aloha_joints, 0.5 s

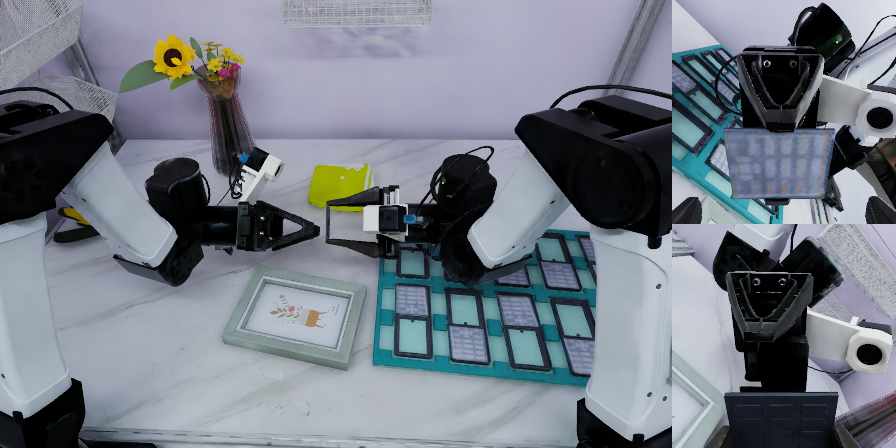R joints 24 114 40 73 -66 -45, 300 -1 143, 0 100 0, 72 0 70, 47. L joints -18 112 36 74 73 -43, 291 39 138, -2 -100 -1, -69 1 73, 85. Camera -148 -32 558, 73 5 -68, 5 -100 -2
[-0.310, 1.961, 0.627, 1.287, 1.273, -0.759, 0.89, 0.425, 1.988, 0.705, 1.279, -1.153, -0.789, 0.49]

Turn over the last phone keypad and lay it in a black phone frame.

[-0.353, 1.969, 0.671, 1.266, 1.210, -0.767, 0.90, 0.425, 1.988, 0.704, 1.279, -1.153, -0.789, 0.46]
